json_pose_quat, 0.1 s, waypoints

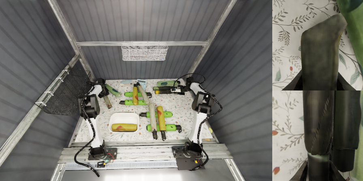R 543 -380 24, 37 39 -84, 91 0 41, 34. L 516 395 32, 32 17 -93, 49 -87 1, 42. Camera -53 57 795, 63 -1 -77, -2 -100 -1
{"right": {"position": [0.543, -0.380, 0.024], "rotation": [0.006, 0.648, 0.707, 0.282], "gripper": 0.034}, "left": {"position": [0.516, 0.395, 0.032], "rotation": [0.041, -0.951, -0.250, -0.179], "gripper": 0.042}}

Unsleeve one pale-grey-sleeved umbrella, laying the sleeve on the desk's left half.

{"right": {"position": [0.543, -0.380, 0.026], "rotation": [0.003, 0.649, 0.707, 0.281], "gripper": 0.000}, "left": {"position": [0.514, 0.397, 0.029], "rotation": [0.049, -0.951, -0.249, -0.176], "gripper": 0.000}}
